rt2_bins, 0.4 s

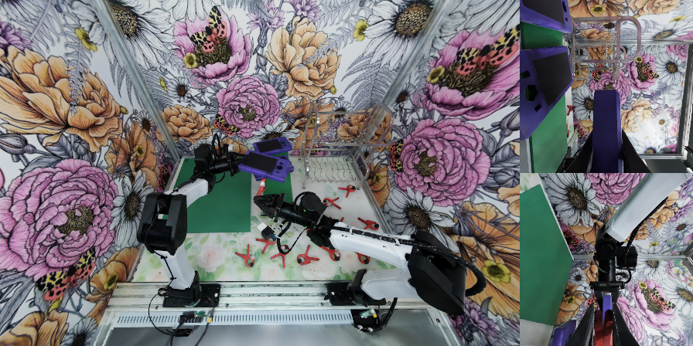R 252 61 272, 39 92 -1, 1 1 100, 18. L 453 101 277, 31 -95 0, -1 0 100, 22. Camera -65 58 796, 65 -1 -76, -1 -100 0

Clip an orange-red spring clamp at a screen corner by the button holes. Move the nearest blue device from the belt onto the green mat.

0 128 128 128 128 128 128 255 128 128 128 128 128 128 255
